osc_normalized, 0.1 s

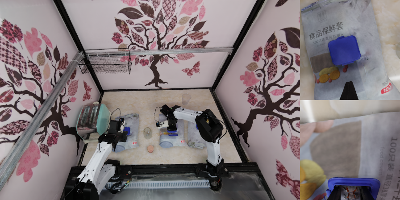R 291 -81 27, -1 -1 -100, 100 -3 -1, 27. L 222 272 102, 49 -7 -87, -15 -99 0, 0. Camera -139 61 914, 64 1 -77, -2 -100 -3

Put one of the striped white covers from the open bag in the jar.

[0.007, 0.006, 0.000, 0.000, 0.000, 0.000, 0.56, 0.000, 0.000, 0.000, 0.000, 0.000, 0.000, 1.00]
